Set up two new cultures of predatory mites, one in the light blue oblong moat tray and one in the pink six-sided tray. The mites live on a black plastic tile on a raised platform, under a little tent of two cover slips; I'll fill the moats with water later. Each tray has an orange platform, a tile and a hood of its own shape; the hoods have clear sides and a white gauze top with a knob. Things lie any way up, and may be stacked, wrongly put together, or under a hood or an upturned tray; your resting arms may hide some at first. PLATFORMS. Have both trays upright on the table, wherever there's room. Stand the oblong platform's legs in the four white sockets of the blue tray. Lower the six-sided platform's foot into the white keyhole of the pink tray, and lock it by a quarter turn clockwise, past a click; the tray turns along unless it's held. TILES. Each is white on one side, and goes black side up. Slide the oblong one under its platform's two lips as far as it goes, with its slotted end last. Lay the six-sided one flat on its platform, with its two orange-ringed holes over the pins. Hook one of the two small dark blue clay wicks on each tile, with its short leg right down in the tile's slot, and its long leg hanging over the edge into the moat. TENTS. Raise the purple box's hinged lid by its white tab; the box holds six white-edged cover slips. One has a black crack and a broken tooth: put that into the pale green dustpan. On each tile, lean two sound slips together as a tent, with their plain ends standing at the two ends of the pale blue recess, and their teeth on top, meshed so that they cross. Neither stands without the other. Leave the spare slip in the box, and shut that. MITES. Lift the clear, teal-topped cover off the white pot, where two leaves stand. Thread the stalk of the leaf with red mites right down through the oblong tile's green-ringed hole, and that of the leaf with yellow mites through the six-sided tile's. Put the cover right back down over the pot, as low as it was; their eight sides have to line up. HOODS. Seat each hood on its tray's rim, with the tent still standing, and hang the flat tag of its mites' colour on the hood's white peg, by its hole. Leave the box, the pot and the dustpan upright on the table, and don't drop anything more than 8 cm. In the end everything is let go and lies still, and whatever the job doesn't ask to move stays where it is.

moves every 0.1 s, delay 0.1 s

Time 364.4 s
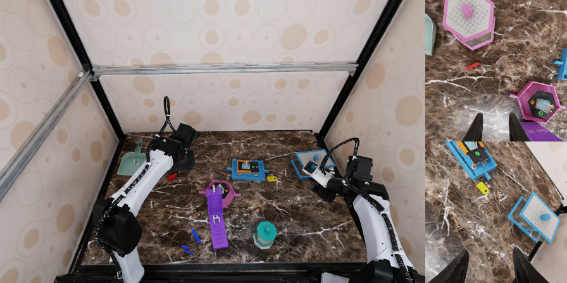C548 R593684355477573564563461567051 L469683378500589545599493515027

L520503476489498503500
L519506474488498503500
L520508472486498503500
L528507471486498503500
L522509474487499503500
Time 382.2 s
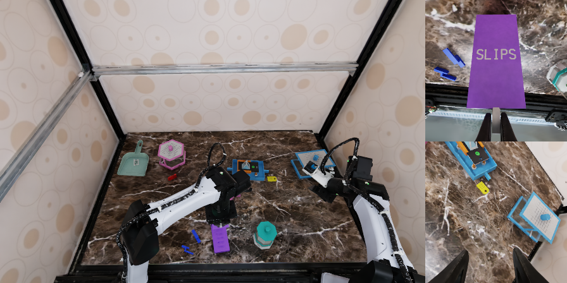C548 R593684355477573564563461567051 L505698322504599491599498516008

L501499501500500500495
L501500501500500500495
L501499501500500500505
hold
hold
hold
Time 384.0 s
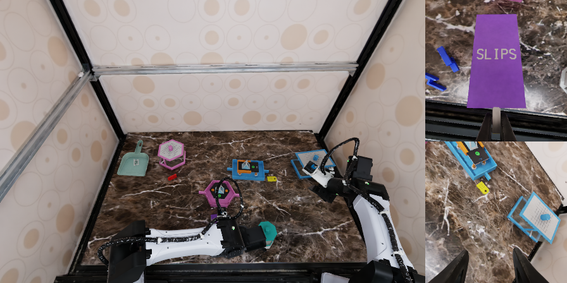C548 R593684355477573564563461567051 L507710310497593536599499513008

L501525491523498502500
L500519497518497502500
L499519500518498502500
L499518501517498502500
L498519501517499502500
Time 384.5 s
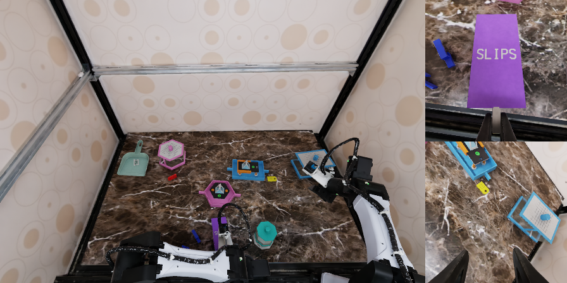C548 R593684355477573564563461567051 L508717305495584554599497513008

L498515502514499502500
L497513503513499501500
L497513503512499502500
L497514503513500503500
L497514503513500503500
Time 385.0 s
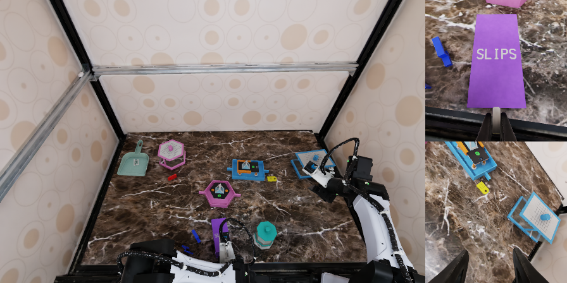C548 R593684355477573564563461567051 L508721304494576564599496514008

L496513503512500502500
L496511503511501502500
L496509504509501502500
L495507504507501502500
L495505504506501502500
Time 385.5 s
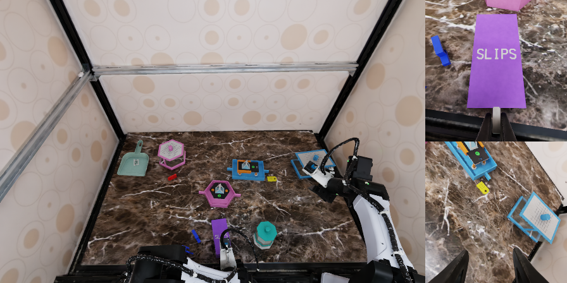C548 R593684355477573564563461567051 L508724303493571570599496515008

L495505504506501502500
L495505504506501502500
L495505504506501502500
L496504504505501502500
L496502505503500502500
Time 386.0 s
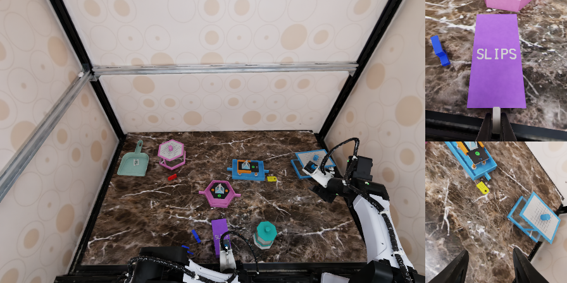C548 R593684355477573564563461567051 L508725303493569572599496513008

L496502505
L497502504
L497502504
L497502503
L497502503
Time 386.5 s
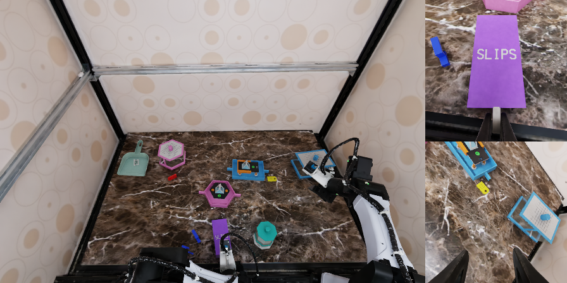C548 R593684355477573564563461567051 L508725303494568573599496513008

L497502503
L497502503
L497502503
L497502503
L497502503
L497502503
L497502503500500501521
L497502503500500501521
L498501501499499501514
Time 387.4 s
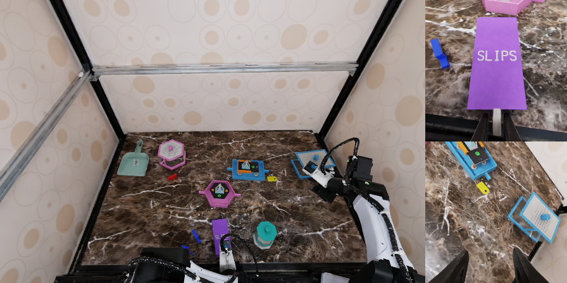C548 R593684355477573564563461567051 L508725304493567574599496512021

L501498498
L502497498
L502497498
L502497498
L501498498
L499499497
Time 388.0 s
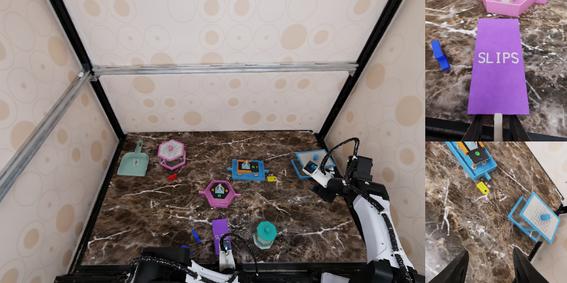C548 R593684355477573564563461567051 L508725305493566575599496513028

L499500497
L499500498
hold
hold
hold
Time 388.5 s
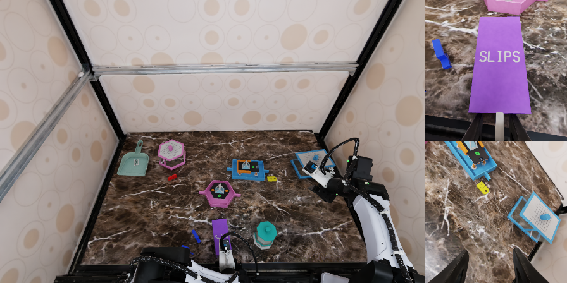C548 R593684354477573564563461567051 L507726304492567574599497514028

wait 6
L503496499
L505494499500500498500
L505490496
L504488494
L500481489
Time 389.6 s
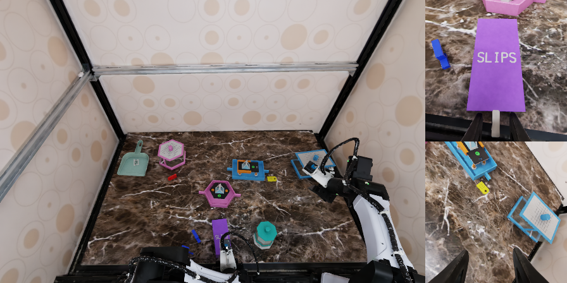C548 R593684354477573564563461567051 L508724304493568573599496514028

L498475484500500501500
L494476486499498500500
L490479492497496499500
L482483500494491497500
L478485503491489494500
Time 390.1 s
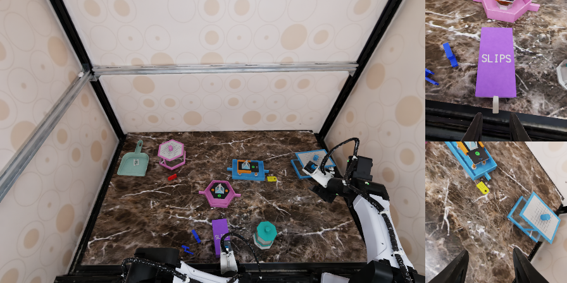C548 R593684354477573564563461567051 L508715300494569572599494514028

L475488506488485492500
L472492507486484491500
L471499505485483491500
L471504504484483491500
L473506503484483490500
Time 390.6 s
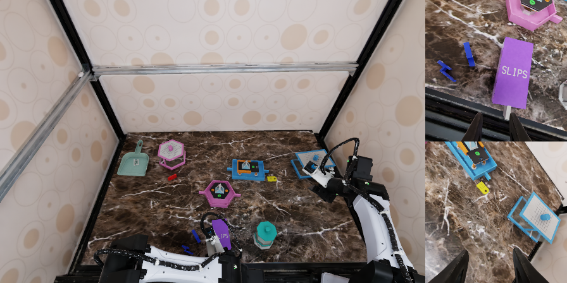C548 R593684354477573564563461567051 L500709304492580559593484534028

L475507502483483489500
L479509502483484488500
L481510502483484487500
L483512502483484486500
L484512502483485486500
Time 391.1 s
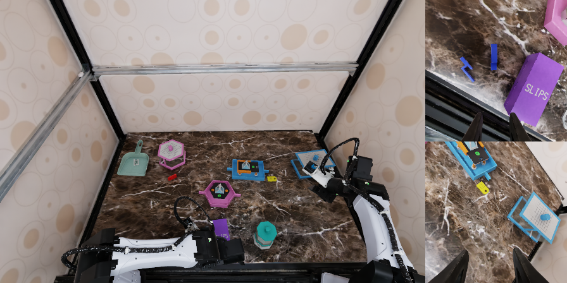C548 R593684354477573564563461567051 L489708307492591541579481558028

L486512502484485486500
L487513502484486486500
L488514502483486485500
L488515502483487485500
L489515502483487484500
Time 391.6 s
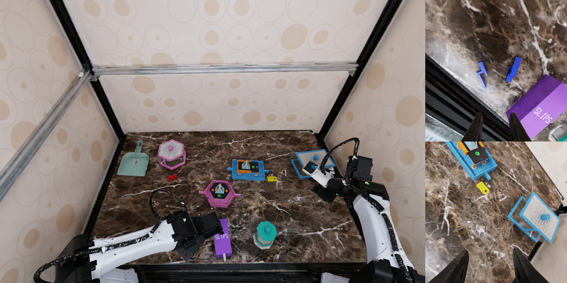C548 R593684354477573564563461567051 L480711310499598521559483579028

L490517502484488484500
L491518502485489484500
L494518502486491485500
L499515502489494486500
L502514502492496488500
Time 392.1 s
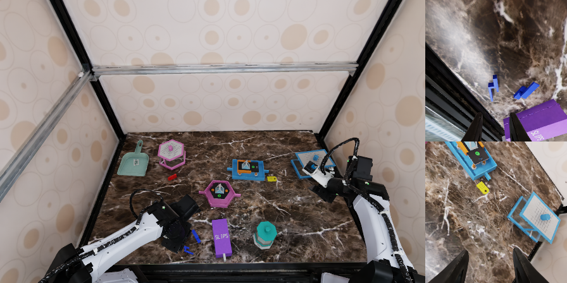C548 R593684354477573564563461567051 L472715312511599504539492592028

L504513502494497490500
L504512502495498492500
L504512502495498493500
L503513502495498493500
L502514502495498494500
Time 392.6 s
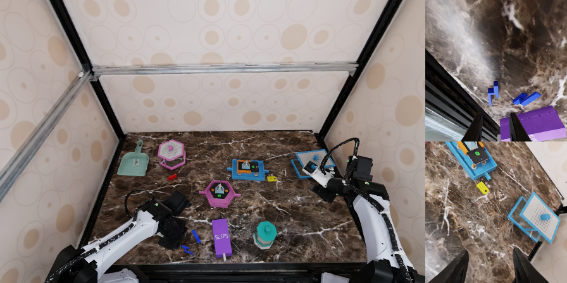C548 R593684354477573564563461567051 L470718313519598499532495594028

L501514502495498494500
L503511501496499495500
L505509500497500496500
L506507499498500497500
L506507500
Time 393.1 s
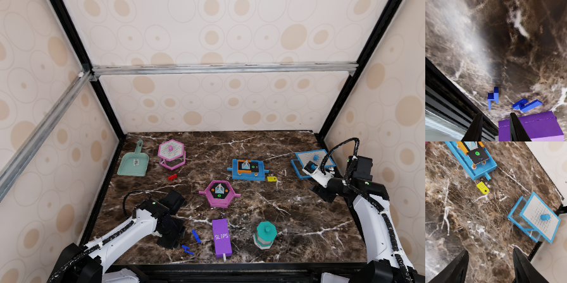C548 R593684354477573564563461567051 L469720313523597496530497595028

L505507499
L505507499
L504506499
L503503500
L502501501
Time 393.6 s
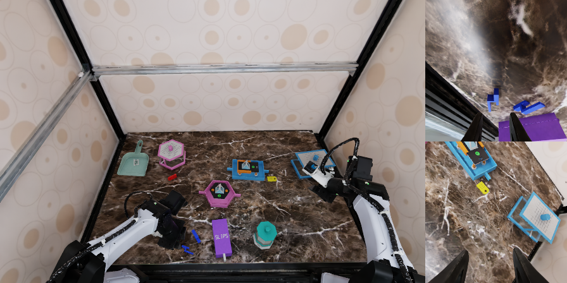C548 R593684354477573564563461567051 L470721313524597495530498595028

hold
hold
hold
hold
L500506499
L502512498
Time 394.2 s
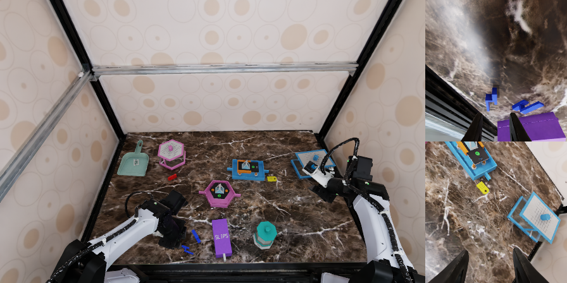C548 R593684354477573564563461567051 L471722313525597495529498596028

L502511499
L503510501
L504508503
L503509502
L503507501
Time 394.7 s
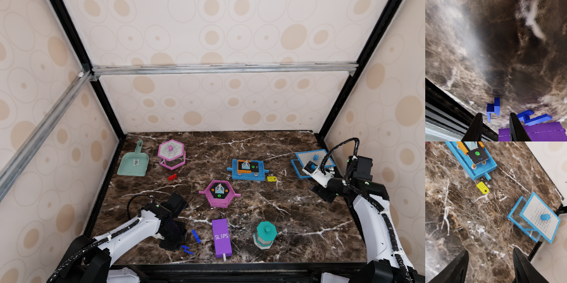C548 R593684354477573564563461567051 L471726312524597494529499596028

L503507502
L503507502
L503508501
L503507501
L503504502
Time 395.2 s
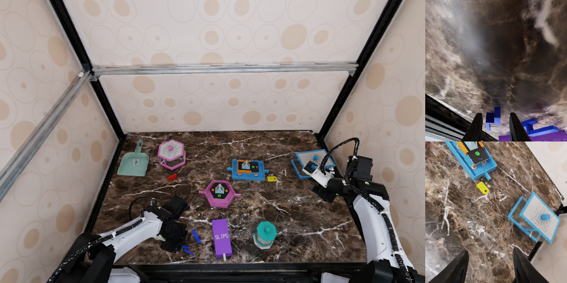C548 R593684354477573564563461567051 L471729312524597494529499596028

L502502502
L502501502
hold
hold
hold
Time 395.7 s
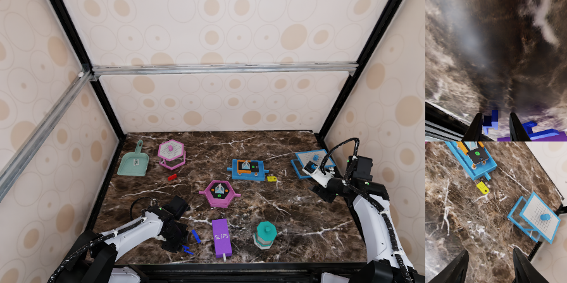C548 R593684354477573564563461567051 L472730313525597495529498596028

hold
hold
L499500500500501501494
L499500500500501501494
L499500500500501501488
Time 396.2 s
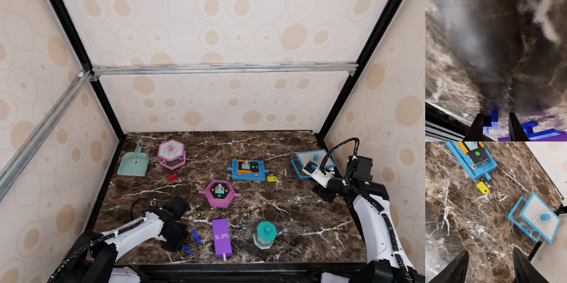C548 R593684354477573564563461567051 L472730313525597494529498596025

L499499500500501500488
L499499500501501500490
L499499500500501500493
L499499500500500500494
L499499500500500500495
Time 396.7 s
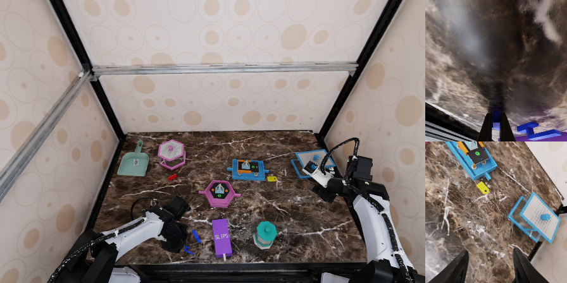C548 R593684354477573564563461567051 L472730313525597494530498596006

L499499500500500500495
hold
hold
L500499500500500500504
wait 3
L501495502
L503491504502500499500
L503486505
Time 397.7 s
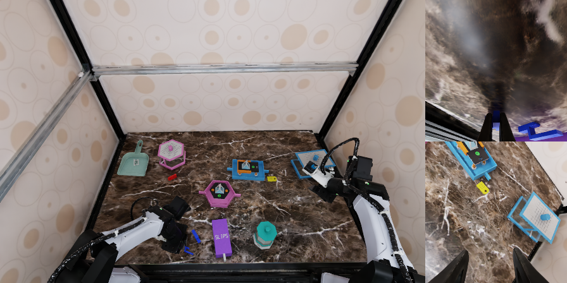C548 R593684354477573564563461567051 L472730312524597493530499595006

L504481507503500499500
L501475505
L499470502501500500500
L496477503500502499500
L495485505500504498500
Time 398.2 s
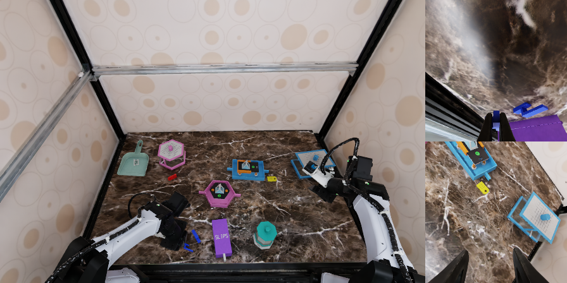C548 R593684354477573564563461567051 L472721313525597495531497595006

L493492512502508496500
L494493517504512493500
L498490525506518490500
L502489528508522487500
L506488529510525486500
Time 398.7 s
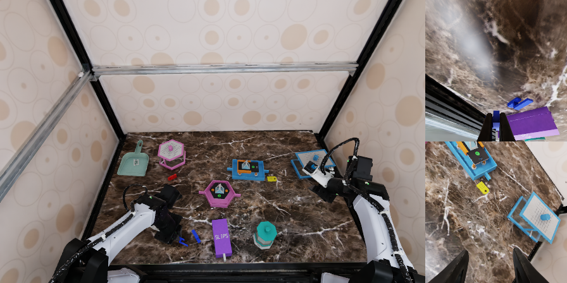C548 R593684354477573564563461567051 L468719318528596495539493592006

L507487528512526485500
L509486527513527485500
L510486528514526485500
L512486527514526485500
L512486527515525485500
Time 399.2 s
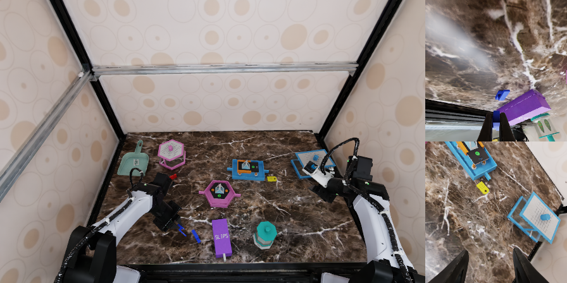C548 R593684354477573564563461567051 L468715328541591495561477576006

L512486527516525485500
L512486527516524485500
L513486527517524485500
L514486527518524485500
L515486526519523485500
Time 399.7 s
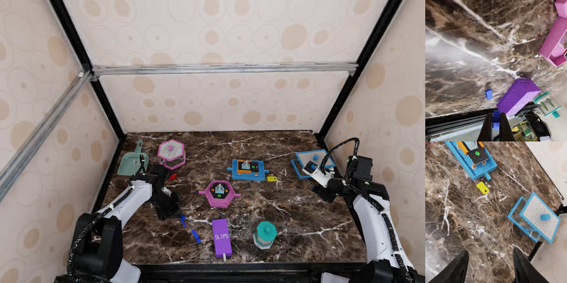C548 R593684354477573564563461567051 L470712338554584495575455548006

L515485526519522484500
L515485526520522484500
L515485528521521484500
L515485527522521485500
L516486527522520485500
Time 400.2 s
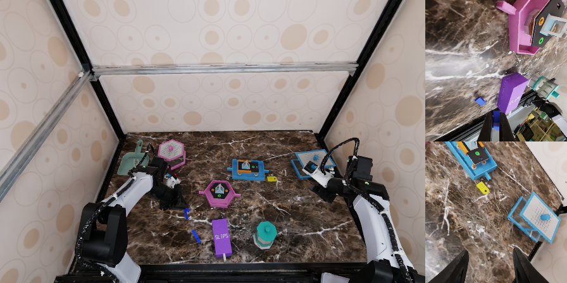C548 R593684354477573564563461567051 L474709345564577495576439522006

L516486528523520485500
L516486528524520485500
L516485528524519485500
L516485529525519484500
L517485529526518484500
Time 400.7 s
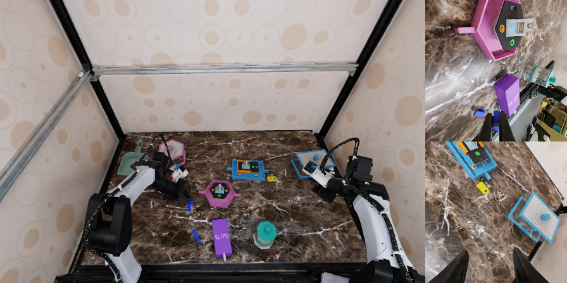C548 R593684354477573564563461567051 L478706352572569494569428491006

L517486529527518484500
L518486528527518484500
L518485528528518484500
L519486528528517484500
L519486527529517484500
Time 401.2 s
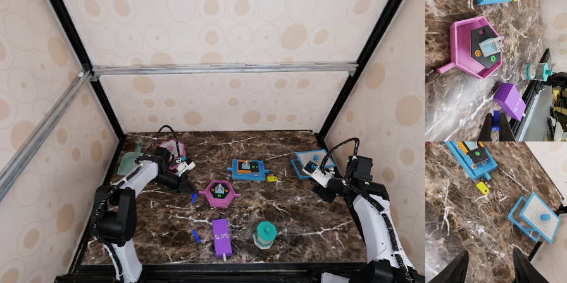C548 R593684354477573564563461567051 L483704360580560493553425460006

L520486527529516484500
L521486527530516484500
L522487526530516484500
L523488525530516484500
L524489524531516484500
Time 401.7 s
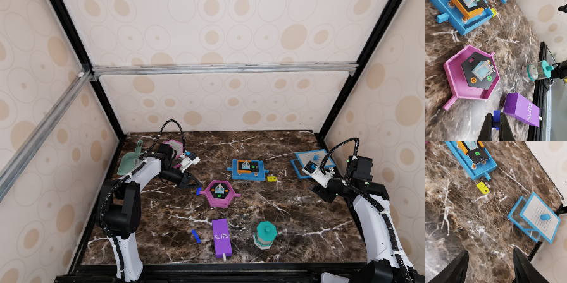C548 R593684354477573564563461567051 L488703368586551494535434434006

L524489524531515484500
L524489523532515484500
L525489524532515484500
L526492523533515484500
L527494522533514484500
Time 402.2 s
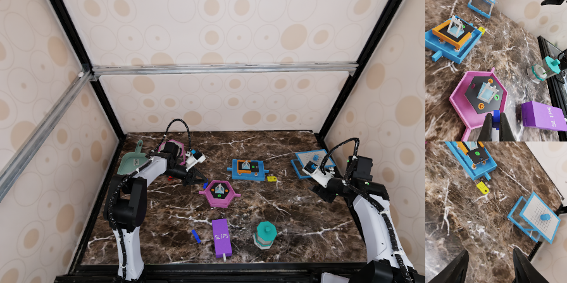C548 R593684354477573564563461567051 L495704375590542493515453413006

L528497519532513484500
L527498518530512485500
L523499514525511486500
L519502510521509488500
L516502507517507490500
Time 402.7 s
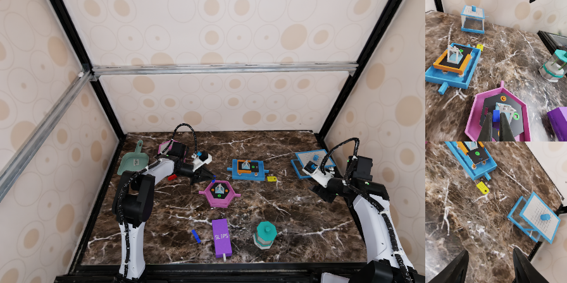C548 R593684354477573564563461567051 L503706381594534492500478403006

L515501505515506490500
L514501503512506491500
L513503502510506492500
L512503502509506492500
L512503501509506492500
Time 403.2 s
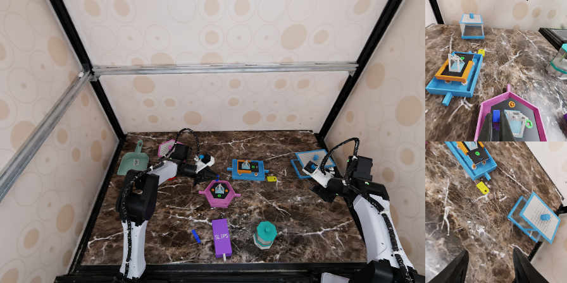C548 R593684354477573564563461567051 L507708382595531493496489401006

L511502500509506493500
L509500499507505493500
L507499498506504494500
L506498498505504494500
L505497498504504494500
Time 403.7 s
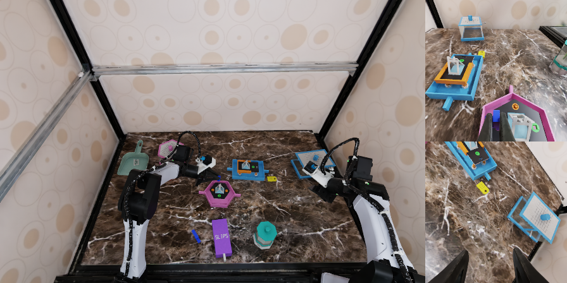C548 R593684354477573564563461567051 L508709383595530492494493400006

L506496499504504494500
L505496499504504494500
L505498499503503495500
L503499499502502497500
L502499500
